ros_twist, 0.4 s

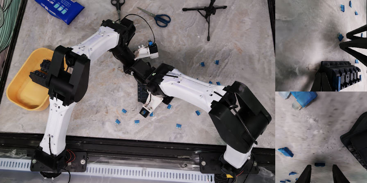R 262 -81 21, 21 -18 -96, 63 78 -1, 35. L 331 0 19, -41 -57 -71, -81 -12 57, 0. Camera -2 -5 845, 31 3 -95, 1 -100 -3

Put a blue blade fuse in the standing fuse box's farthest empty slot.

right_twist: {linear: {x: -0.001, y: 0.001, z: -0.001}, angular: {x: 0.00, y: 0.00, z: 0.00}}
right_gripper: {position: 0.035}
left_twist: {linear: {x: 0.000, y: 0.000, z: 0.000}, angular: {x: 0.00, y: 0.00, z: 0.00}}
left_gripper: {position: 0.000}
